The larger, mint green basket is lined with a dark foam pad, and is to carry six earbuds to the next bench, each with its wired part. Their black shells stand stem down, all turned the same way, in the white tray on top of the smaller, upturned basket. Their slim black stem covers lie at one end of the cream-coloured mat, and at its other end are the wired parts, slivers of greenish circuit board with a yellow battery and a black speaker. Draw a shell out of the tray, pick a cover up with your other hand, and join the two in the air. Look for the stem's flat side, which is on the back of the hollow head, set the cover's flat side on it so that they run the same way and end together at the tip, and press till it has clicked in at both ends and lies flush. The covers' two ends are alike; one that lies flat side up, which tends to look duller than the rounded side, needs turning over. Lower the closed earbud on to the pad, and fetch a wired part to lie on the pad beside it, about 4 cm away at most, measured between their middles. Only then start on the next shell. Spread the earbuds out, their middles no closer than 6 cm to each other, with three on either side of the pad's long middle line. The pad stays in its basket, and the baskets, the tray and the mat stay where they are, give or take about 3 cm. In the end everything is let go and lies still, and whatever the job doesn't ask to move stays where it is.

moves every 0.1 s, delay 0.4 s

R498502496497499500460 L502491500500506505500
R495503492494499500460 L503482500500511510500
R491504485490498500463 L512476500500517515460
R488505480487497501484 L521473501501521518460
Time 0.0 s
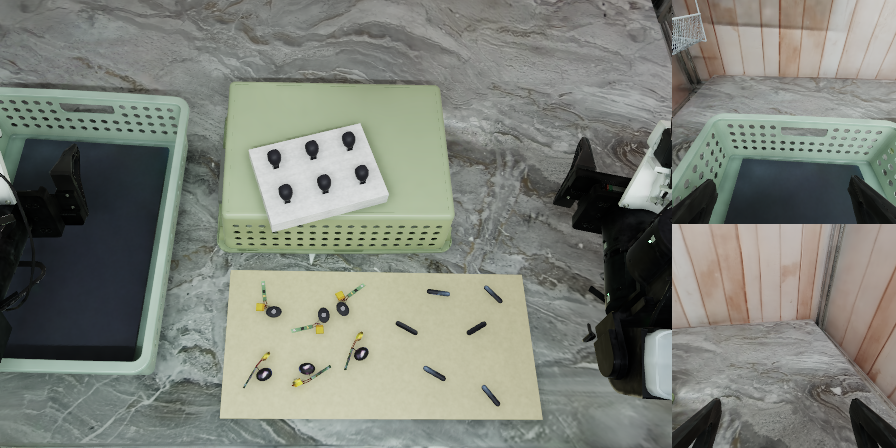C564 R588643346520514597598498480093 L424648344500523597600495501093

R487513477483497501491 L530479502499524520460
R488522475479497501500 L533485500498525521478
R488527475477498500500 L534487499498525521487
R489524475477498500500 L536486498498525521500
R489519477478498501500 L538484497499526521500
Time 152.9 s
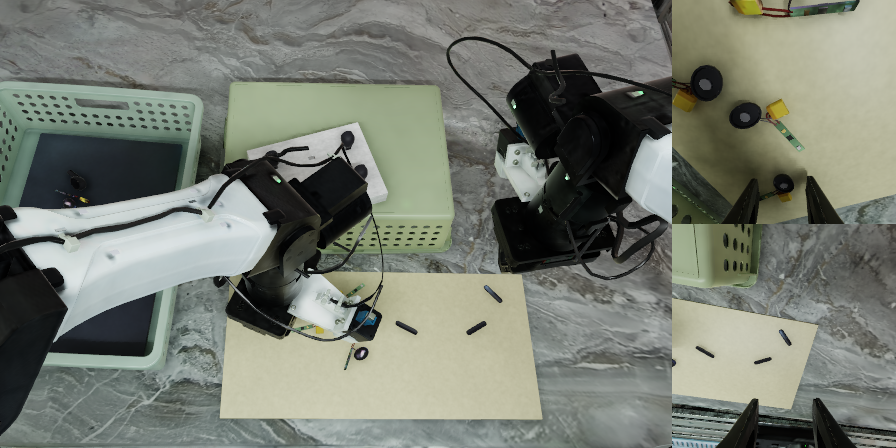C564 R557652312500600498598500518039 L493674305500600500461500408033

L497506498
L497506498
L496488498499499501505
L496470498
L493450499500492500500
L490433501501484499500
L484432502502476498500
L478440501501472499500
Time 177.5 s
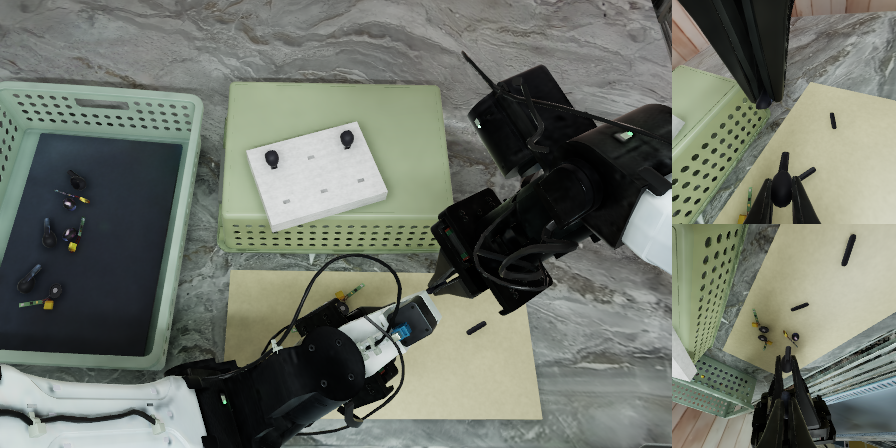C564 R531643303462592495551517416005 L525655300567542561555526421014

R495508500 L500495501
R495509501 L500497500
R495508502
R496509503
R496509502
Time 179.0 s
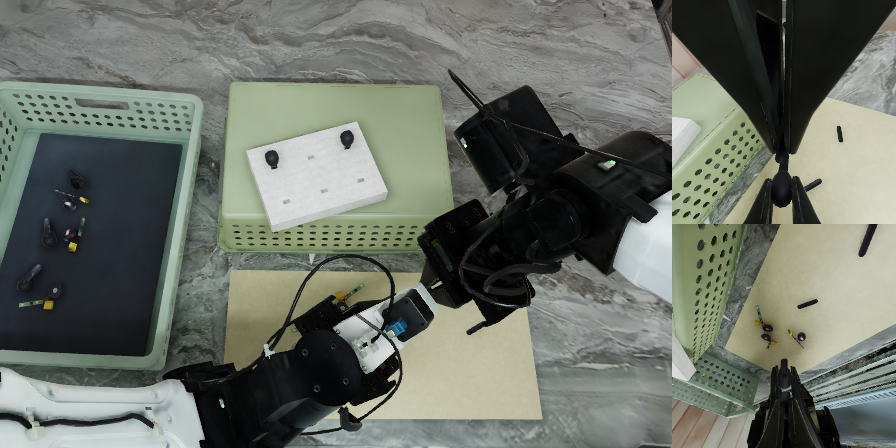C564 R527646302459591499550521416005 L525651301567537565560525424014

hold
hold
hold
hold
R501500500 L501498500500501499490
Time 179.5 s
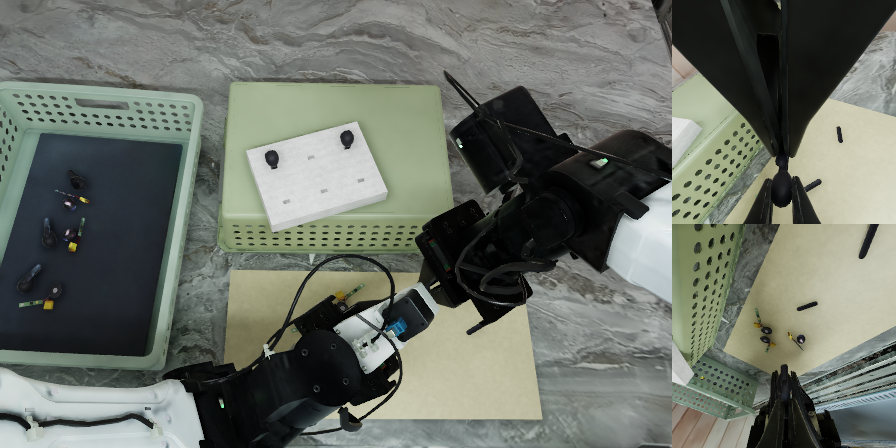C564 R527647302460592498551520416005 L525651301567537565560525424014

R502500501500500499500 L503494500500501497490
L504493500500501496490
L504493500501501496490
L503494501501500496490
L503494501501500496490
L504491501501500495490
L505488501501500494490
L505489501501501494490
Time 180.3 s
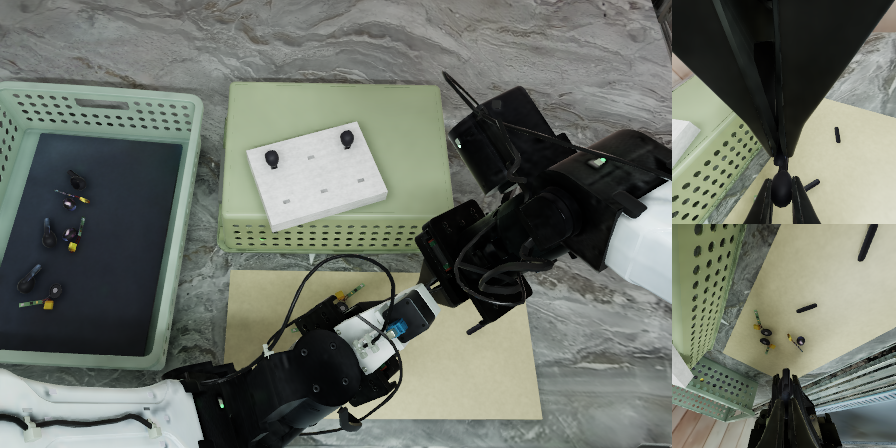C564 R527647303461592498551520416005 L526651301568536564559525423014

L506486501502501493490
L507484501502501492490
L506485501502500492490
L506486501502500493490
L506486501502500493490
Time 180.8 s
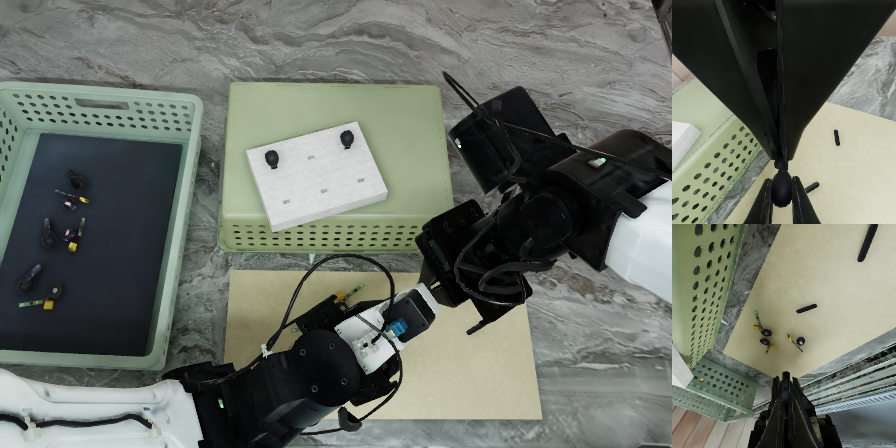C564 R527647303461592498551520416005 L526650301568535564559524423014

R499499501 L505487501502500493490
L504488502501500494490
L504489502501500495490
L504490502501500495490
L504490502501500495490
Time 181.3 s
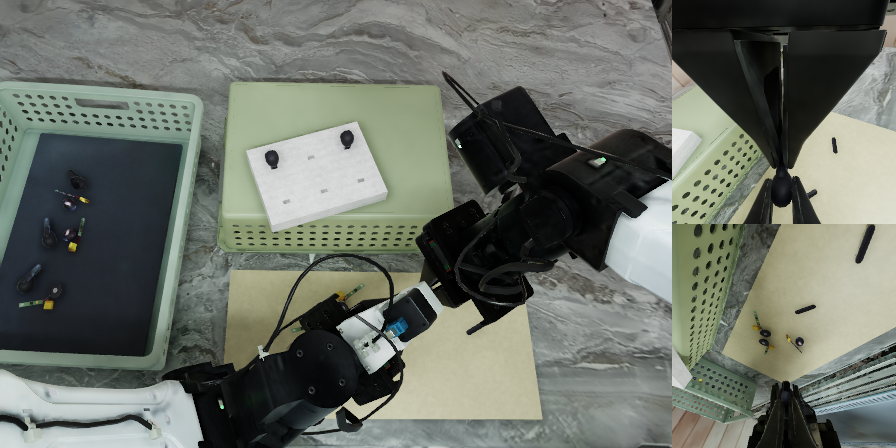C564 R528647302462592498551520416005 L527648301570532564560523423014

L504490502501500495490
L504490502501500495490
L504491502501500495490
L503491502501500496490
L502495502
L502495502
L502495501
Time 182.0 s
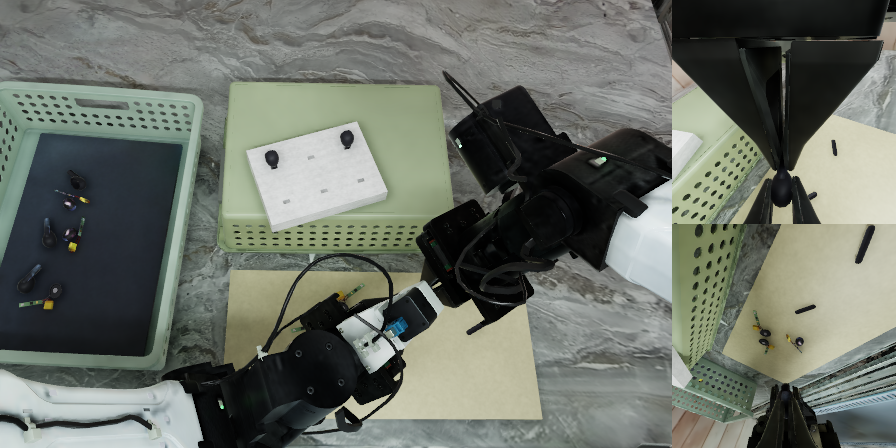C564 R528647302462592498551520416005 L527647301570531564560523423014

L502495501
L502495501
L502495501
L502495501
L502495501
L502496501
L502496500
L502496500
L502496501
L502496501
L502496501
L502496501
L502497501
R500500500500500499514 L502497500
R500500499500500499514 L502497500
R500500499500500499509 L501498500
R501501497
R501501497
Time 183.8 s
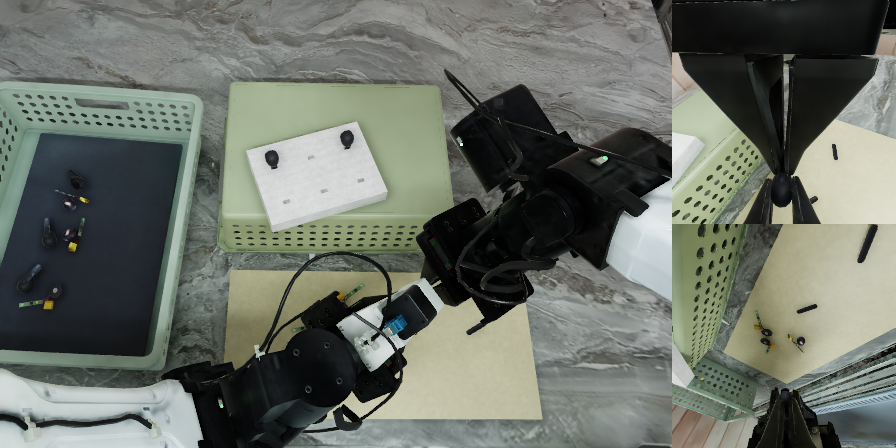C564 R528647303461592498551520416007 L527646301571529564560522423014

R501501497
R504495498 L494500495
R508490499 L487501490
R513485500500497499512 L473497495498498500490
R518482501501494499512 L458497501496496502490
R517484502502494499506 L457508504494496506490
R517489501504488499500 L455524510491496513490
R518496497504483497500 L453537515488495518490
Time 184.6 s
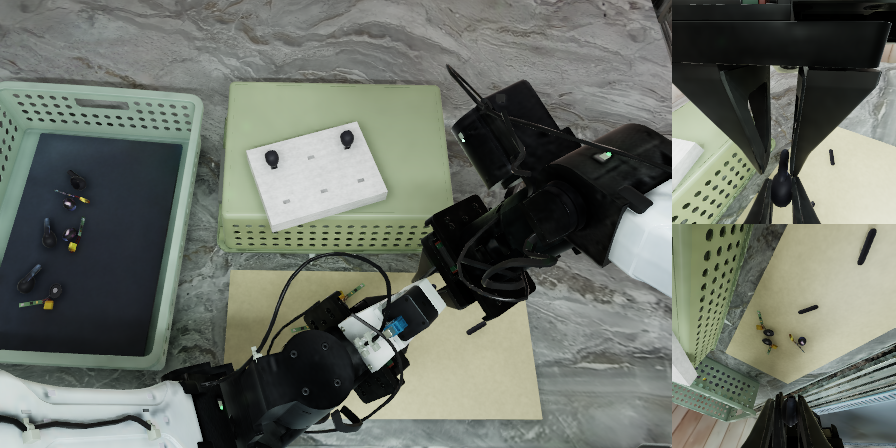C564 R528646303462592499551520416021 L528643300573525564560521423014

R519499498505480496500 L450542516485495521490
R518499500506478496500 L449545514484496521490
R518501502507477495500 L450550512482498522490
R519501503507476495500 L452553511481498522490
R520502503507476495500 L453555509479499522490
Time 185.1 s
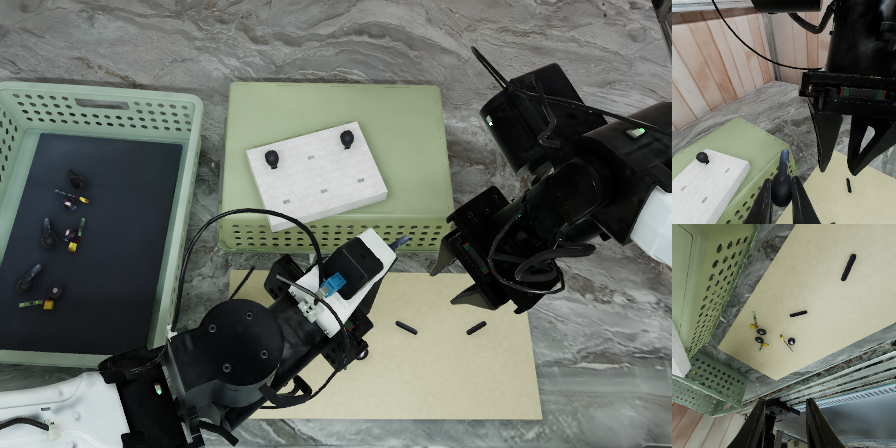C564 R534643303464593495562520424030 L515625308570514570569513429014

R521501503507476495500 L454553508479499520490
R521501503507476495500 L455550509479499519490
R521501502507476494500 L457546509479499517490
R521502502507475494500 L459545509479500516490
R521502502507475494500 L459546507479500515490
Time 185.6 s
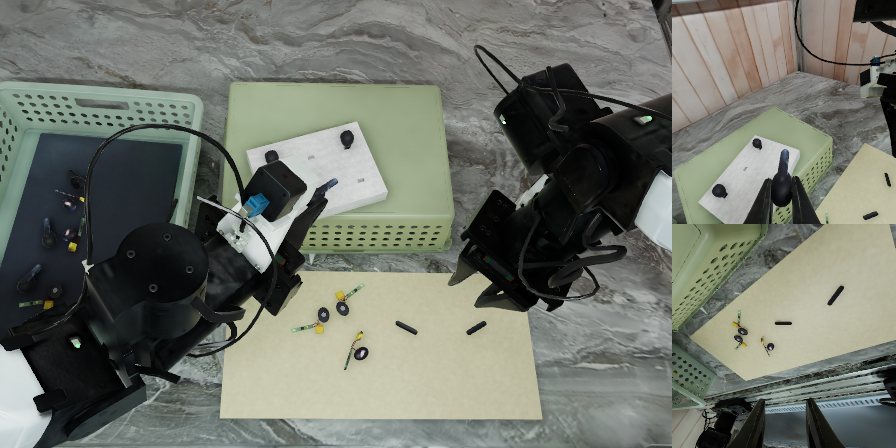C564 R539645302469595491579521443030 L501623318564521574574512433014

R521503502507476494500 L459547506479500514490
R522504501506476494500 L459547505478500513490
R522504500506476494500 L460546505478500512490
R523505499505476494500 L462548504477500512490
R523506497505476493500 L464555503476500511490
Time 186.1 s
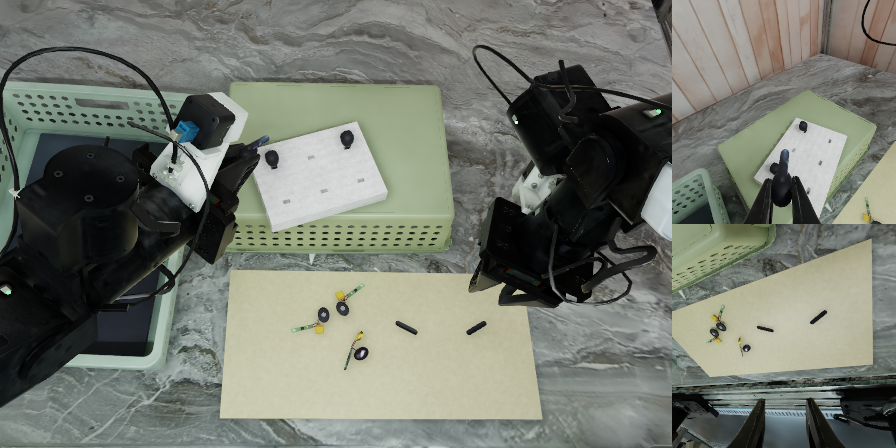C564 R545646302477597490594520471030 L483624331556532577579510439014

R523507496504476493500 L465562502475500511490
R523506496505476493500 L465566500475500510490
R524505497505476494500 L467567499475499508490
R524504497506476494500 L470568497475499507490
R523503499507476494500 L472569496476499506490
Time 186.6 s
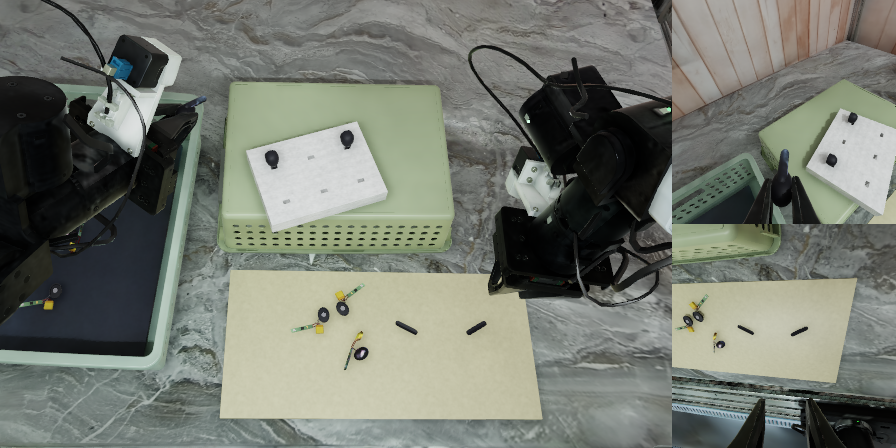C564 R551648302484598491599516500030 L468625342548540578583509445014

R522502500507476494500 L475571494476498506490
R522502501507476494500 L476571493477498505490
R522503501507476495500 L480571491479498504490
R521503500507477495500 L483568490481498503490
R517501501506482496500 L489556485483500502490
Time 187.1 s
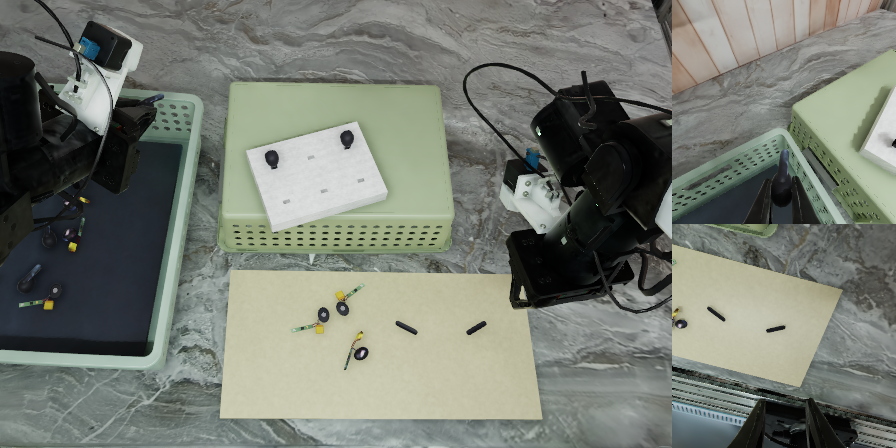C564 R557651301492599491596510525030 L457637350541550576586507449014

R513500501506487496500 L494554481485501502490
R510500502505492497500 L496552478486502502490
R509500501504494498500 L496556476485502502490
R508499501503496498500 L495559472483502502490
R508499500503497498500 L495557470483502502490
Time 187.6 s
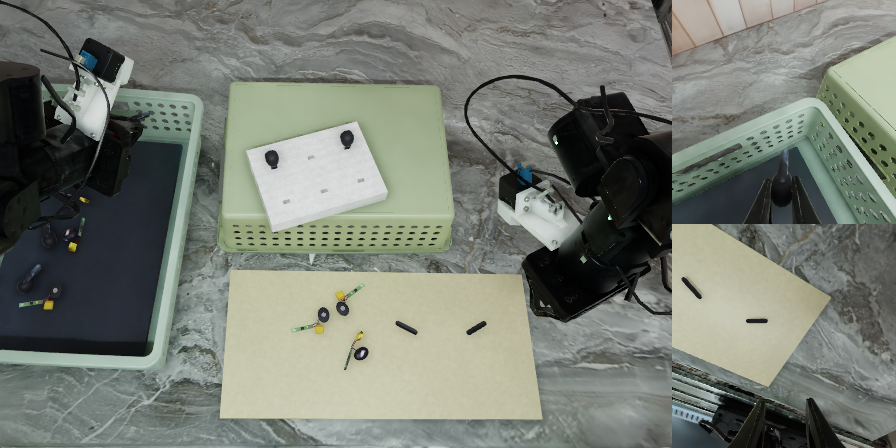C564 R563652301497600495587505549030 L450651355536558573588504453014

R507499500502498498500 L496553469483502501490
R507499499 L497552468483502501490
R506498499 L497552467482502501490
R506498500 L497554466482502502490
R505498499 L497554466482502502490
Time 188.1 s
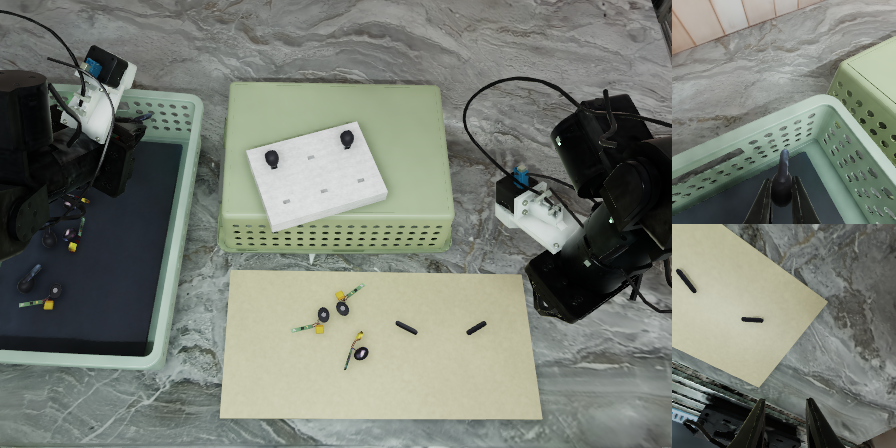C564 R564653301499600497584503555030 L449656358536556575588506454014

R504499499 L497553466482502502490
R502500499 L497549466482502502490
L497546466482502501490
L497545465481501501490
L497546464481501501490
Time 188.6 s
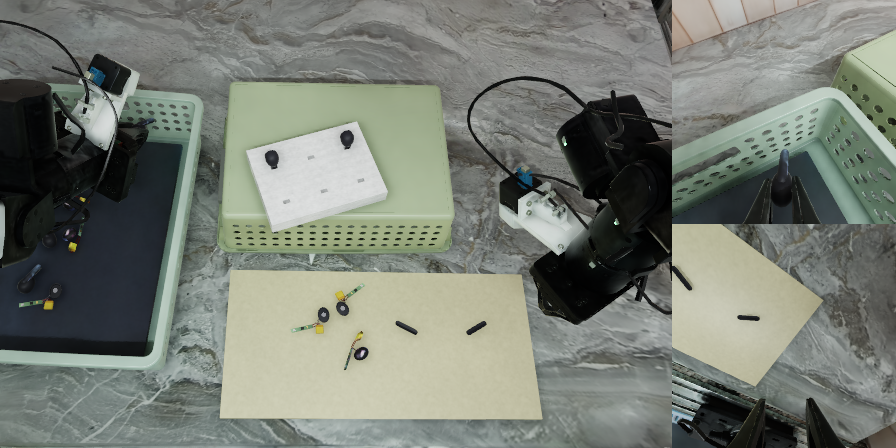C564 R565652301500600499583501555030 L450659358536555575588506453014

L497547464480501502490
L497542467482501502490
L498531475485501501514
L498520482489501501512
L499514488492501501511
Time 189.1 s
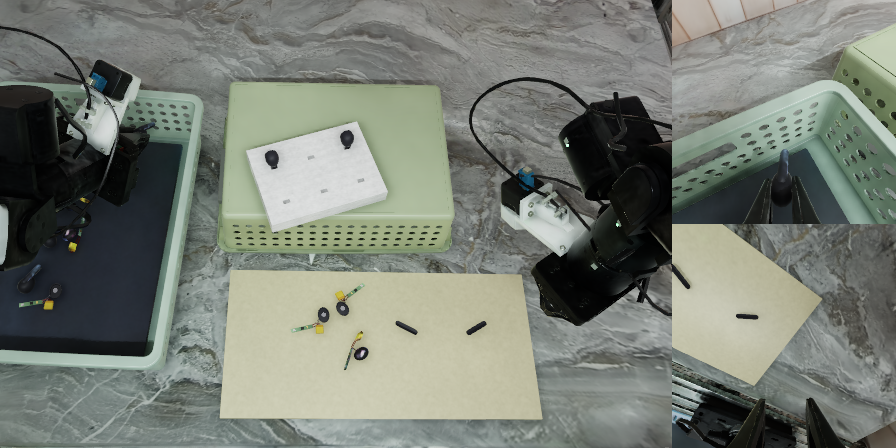C564 R565652301500600499583501555030 L449663356536557573588505453014

L499511491494500501500
L500507493495500500500
L500504496
L500502498
hold
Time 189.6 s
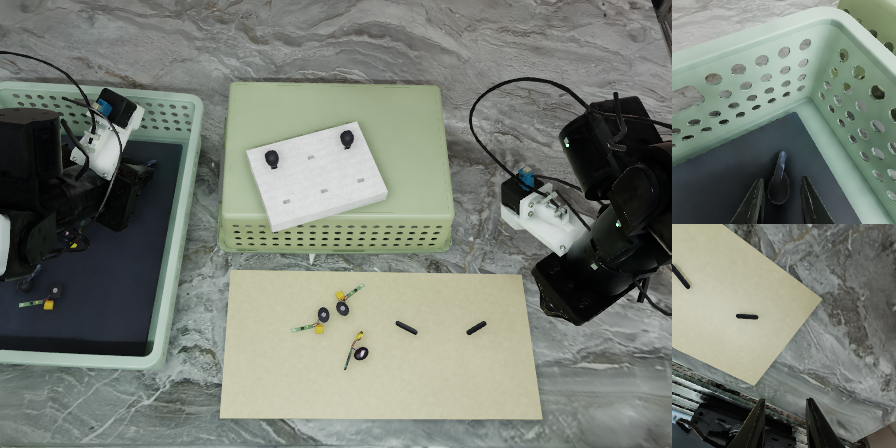C564 R565652301500600499583501555030 L449669351536565567588501452025

L500498501
L500498502
L500498502
L500498502
L500498502
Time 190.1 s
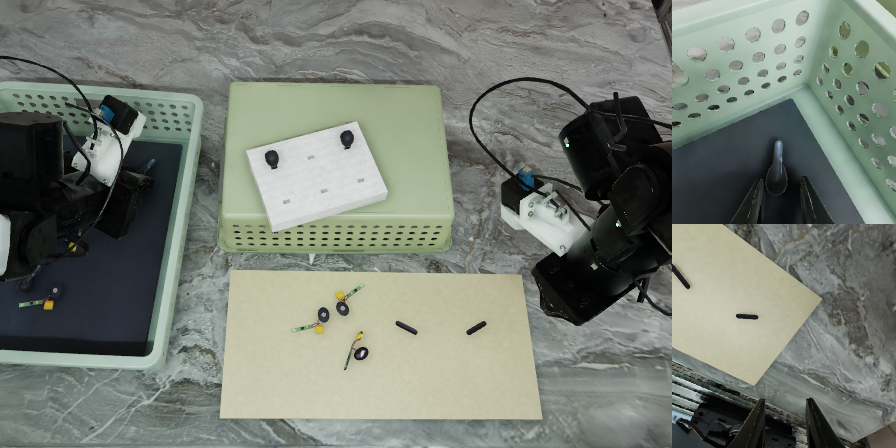C564 R565652301500600499583501555030 L449671349536567565588499452025

L500498502
L500498502
L500498502
L500498502
L500498502
L500498502
L500498501
L500499501
L500499501
L500499501
L500499501
L500498501
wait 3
L500499501
hold
hold
L498491497
L496483493
L498464491
L500449489
L514447482495500503500
L526451477491500505500
L533470469486499507500
L531488463483497508500
L523499464482494510500
L520501465483493511500
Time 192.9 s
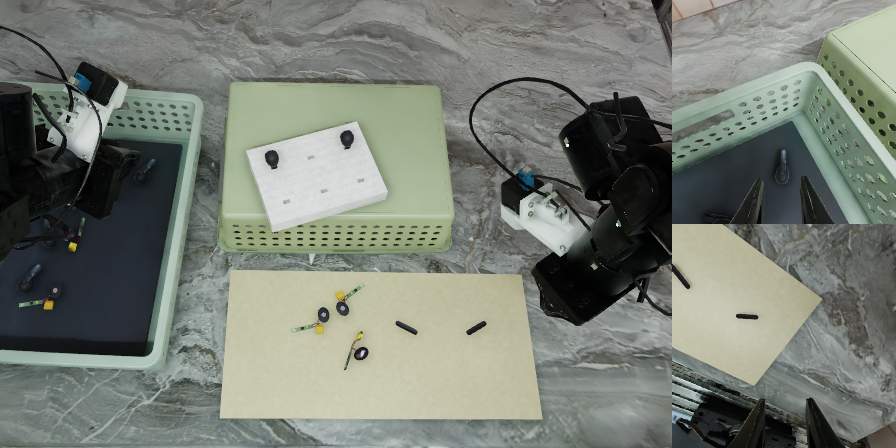C564 R565652301500600499583501555030 L451650348537563568587502451025

L521495468485492511500
L520491470488492510500
L521493470488492510500
L520497469488492511500
L519501470487492512500
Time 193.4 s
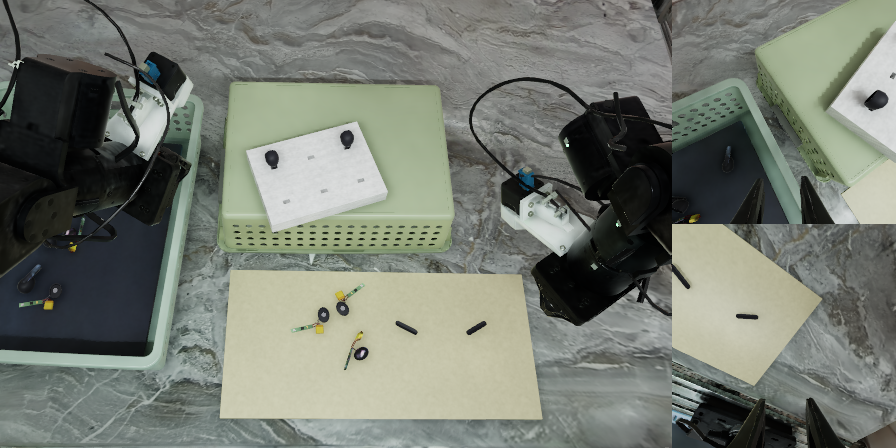C564 R565652301500600499583501555030 L466644338534575557586500449025

L520507469487493513500
L519511469488492513500
L518512469489493513500
L517516471490493512500
L516519473490493512500
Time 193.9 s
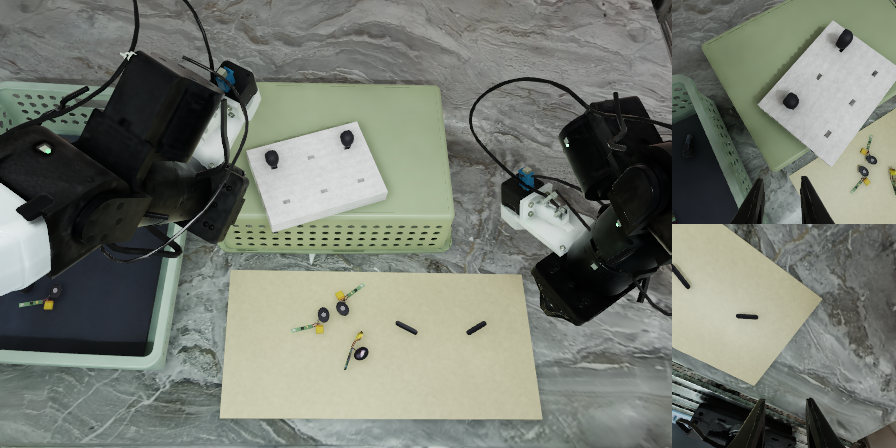C564 R565652301500600499583501555030 L482639328529582549587499450025

L515521474491493512500
L515525475492494512500
L515527476492494512500
L513528477493494512500
L513529478493495512500
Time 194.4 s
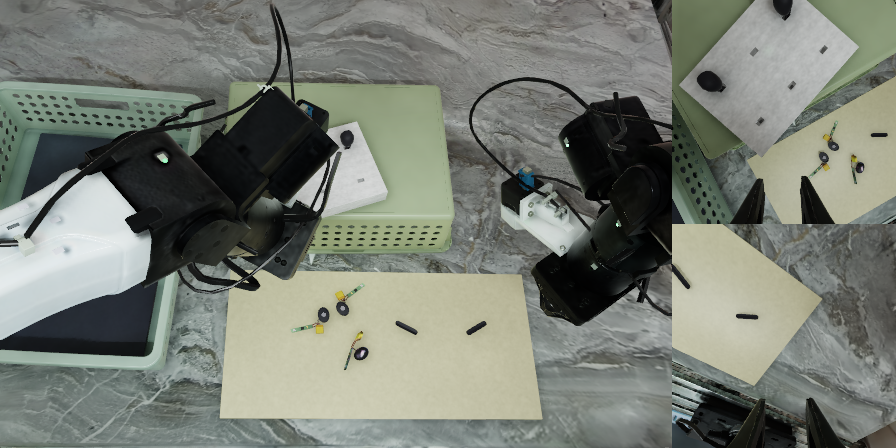C564 R565652301500600499583501555030 L496643318522590538588499453025

L513530478493495512500
L512530479494496512500
L511529479494496512500
L507527480494497512500
L504523482495497511500
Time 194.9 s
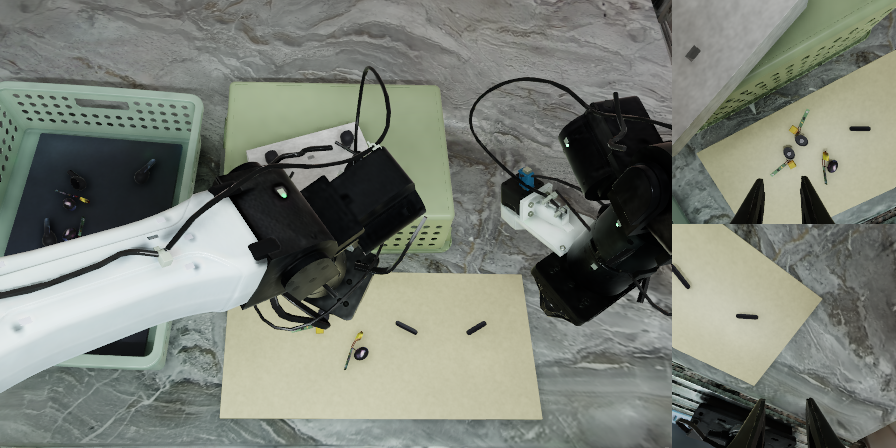C564 R565652301500600499583501555030 L507654310514595529589500455025

L500519484495498510500
L498516485495498510500
L494512487496499509500
L491512489497499509500
L488513489497500509500
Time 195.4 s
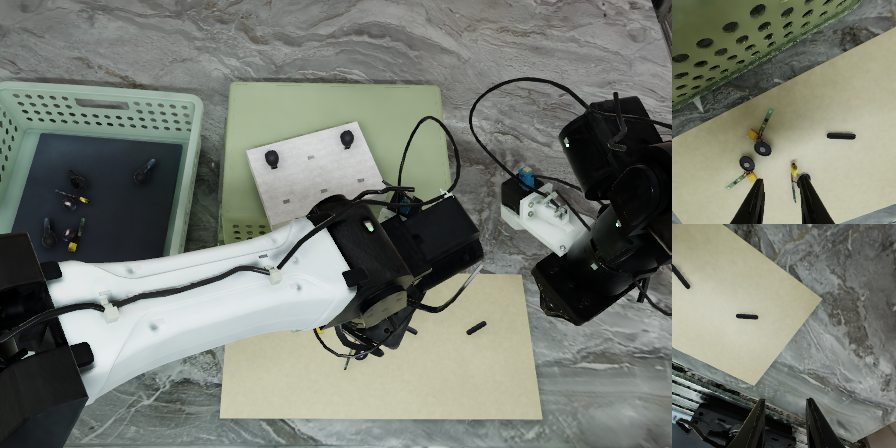C564 R565652301500600499583501555030 L517664305508597523590502457025

L488515490497500509500
L489516490497500509500
L489515490497500509500
L490515490498500508500
L491512491498501508500
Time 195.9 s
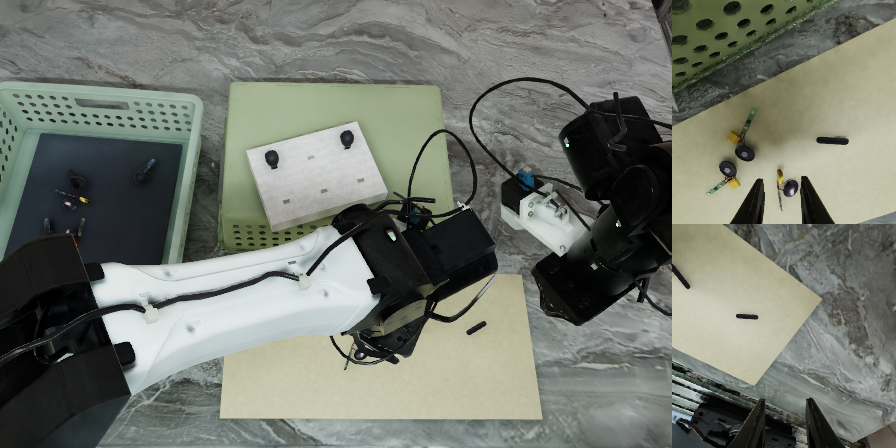C564 R565652301500600499583501555030 L519667303506598520591502459025

L491509492499501507500
L490507492499501507500
L490506493499501507500
L489506493499501507500
L489506493499501507500
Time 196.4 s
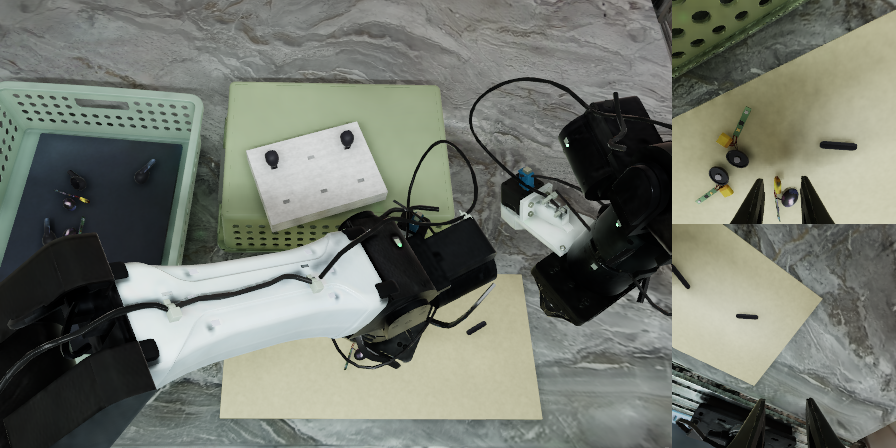C564 R565652301500600499583501555030 L519671302504598518591504459025

L489505493499500507500
L489504495499500506500
L491502498500500505500
L494500501501500503500
L497500502
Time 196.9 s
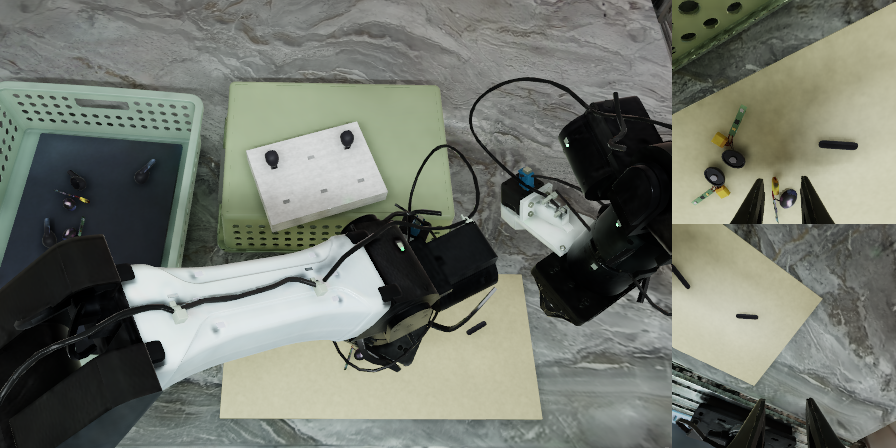C564 R565652301500600499583501555030 L519672301503598517591505458025

L499500502
hold
hold
hold
hold
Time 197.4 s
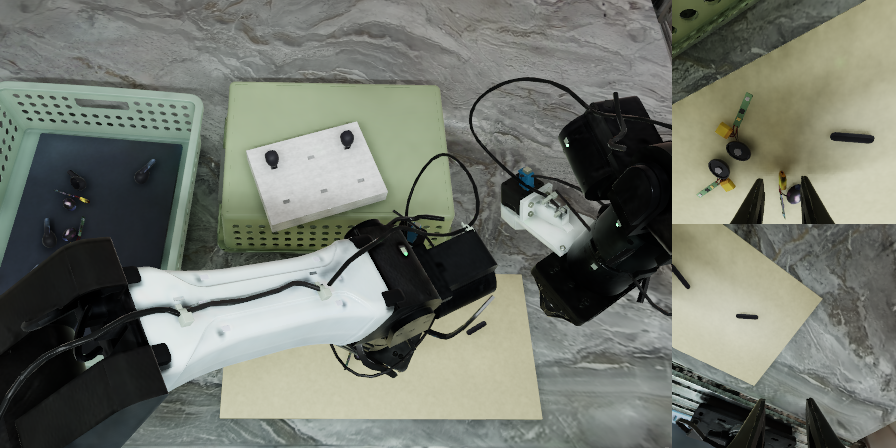C564 R565652301500600499583501555030 L517672300499598517591508458025

L500500501500505500500
L500500502500511501500
L500501502500510502500
L499500502499508501500
L499502501499505501500
L499503502500503500500
L500507501
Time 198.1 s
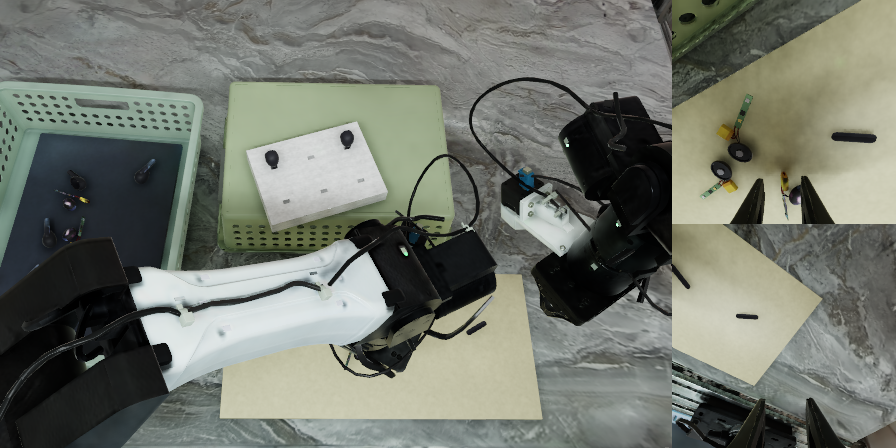C564 R565652301500600499583501555030 L517673300499598518588509454025

L499510501
L499510501
L498508501
L497507500
L496506500
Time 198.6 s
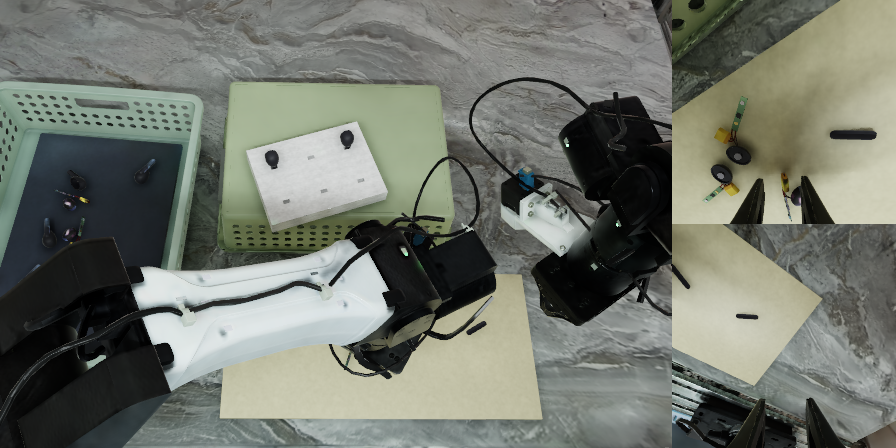C564 R565652301500600499583501555030 L517673301499598518587510451025

L496506500499501501474
L496505500499501501474
L497504500499501501491
L497504499
L498504499
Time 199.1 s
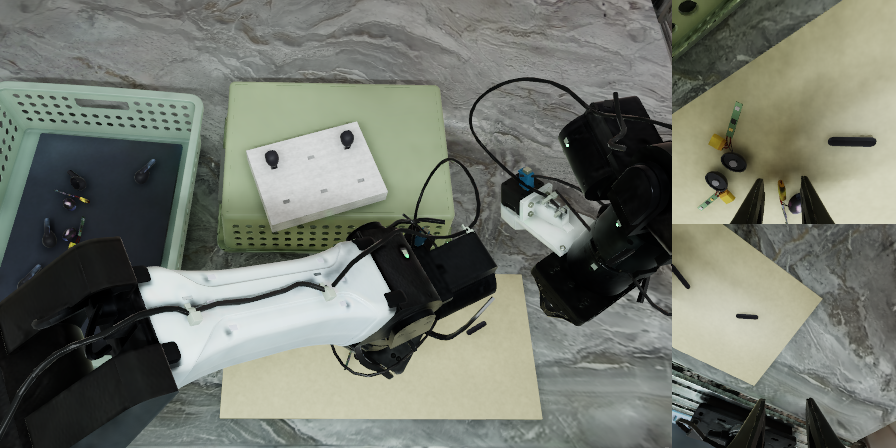C564 R565652301500600499583501555030 L517674301499598518587510451017

L498504499
L497486499
L496468499
L488450505499493500497
L483432512500486498497
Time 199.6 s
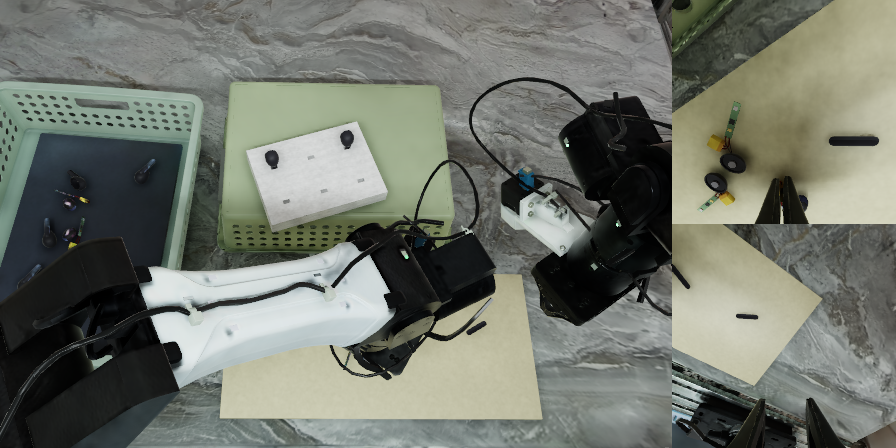C564 R565652301500600499583501555030 L517674301499598518586510450004

L477429518501479495497
L472433519501474495497
L468445516500473496497
L468452514499472497497
L468454514499472497497
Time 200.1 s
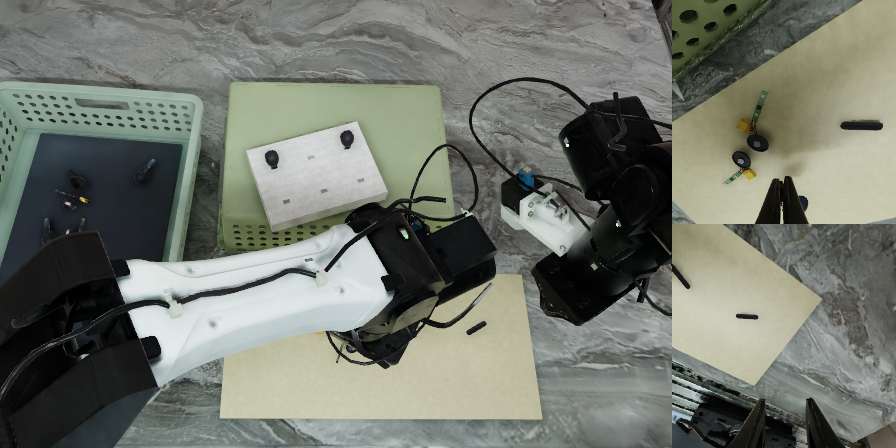C564 R565652301500600499583501555030 L514667303496599516588511454003

L469452515500472496497
L468452515501472495497
L466454515501472495497
L464459515500472496497
L464462516500472496497
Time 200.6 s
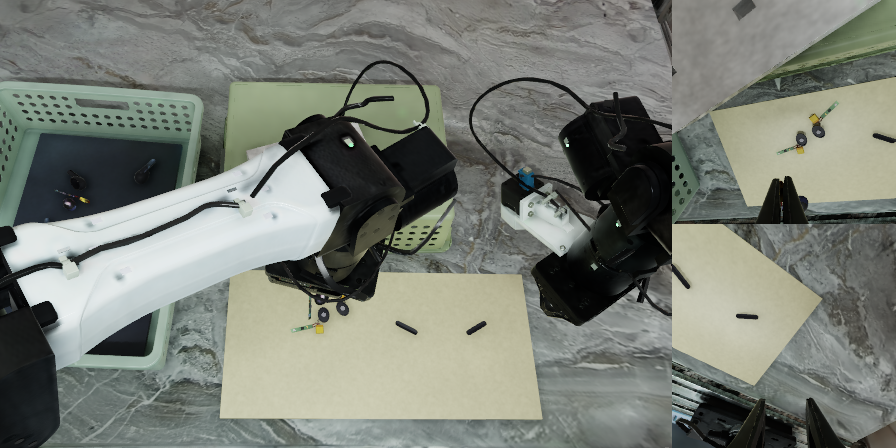C564 R565652301500600499583501555030 L502653311492599514598511484003

L463467515500472496497
L463470514500472495497
L463474514500472495497
L464476515501471494497
L465479516502471494497
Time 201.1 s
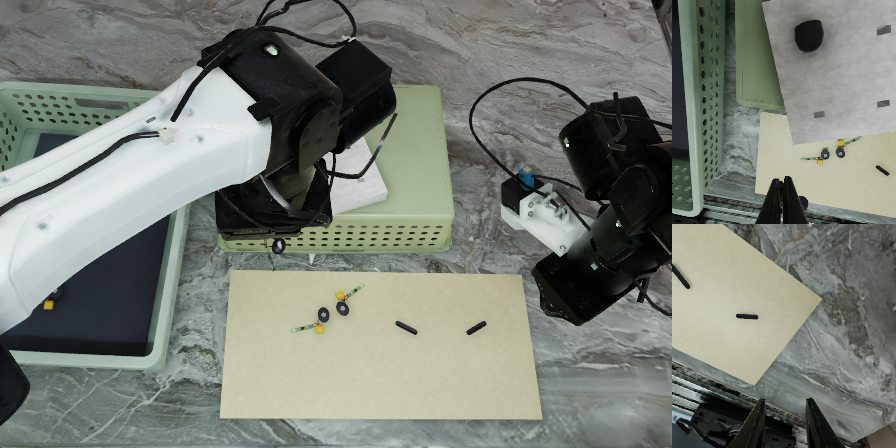C564 R565652301500600499583501555030 L486643322488599511597510520003

L466481516502471494497
L466484516502471494497
L467487516502470495497
L468491517502470495497
L470495518501470495497
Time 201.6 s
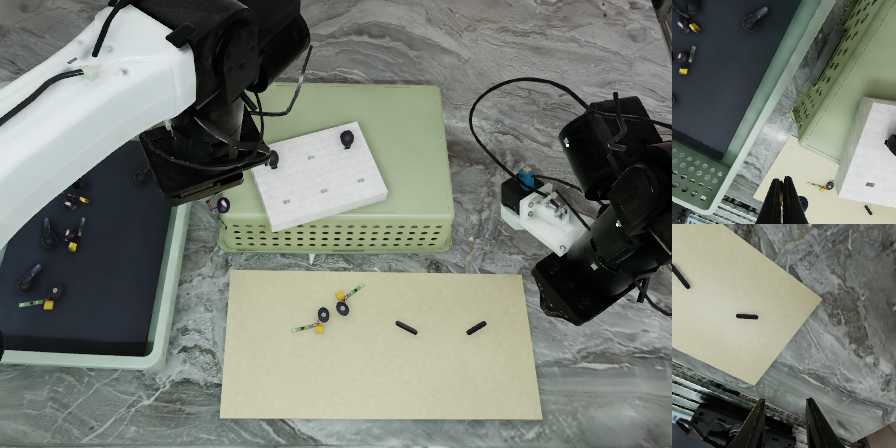C564 R565652301500600499583501555030 L472642329486599506587510549003

L471501518500470495497
L472507519500470496497
L473510519500470496497
L474510521501470496497
L475511522502470495497
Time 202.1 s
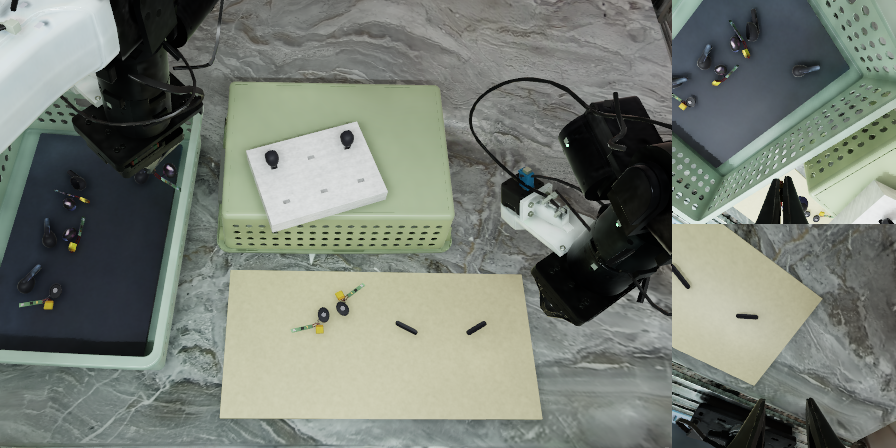C564 R565652301500600499583501555030 L454643338487599502561507579003

L476513521503470495497
L483521517503477496497
L491527513502484496497
L496531508501490497497
L499525506501493497497
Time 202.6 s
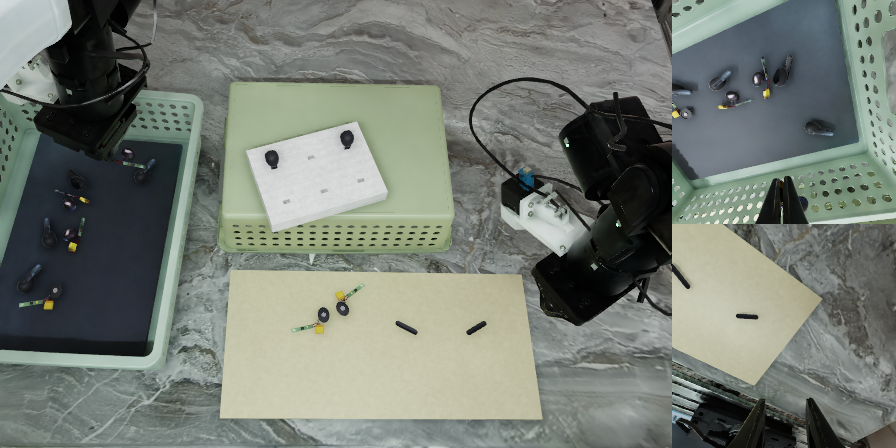C564 R565652301500600499583501555030 L440651345488599495530508595003

L502519505501495497497
L503514505502496497497
L503509502501496497497
L502505500500496497497
L502501500500496497497
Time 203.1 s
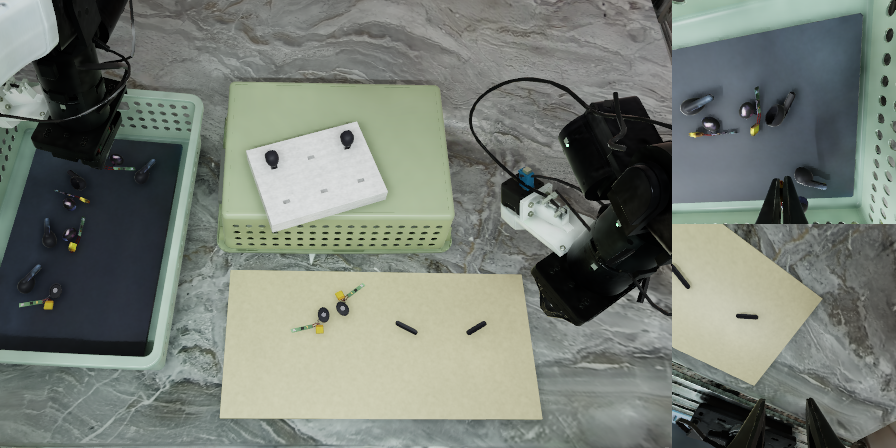C564 R565652301500600499583501555030 L436662348489599495519507598003

L502502499500496498497
L502506498499497498497
L502508497499497498497
L502508498499497498497
L502508498499497498497
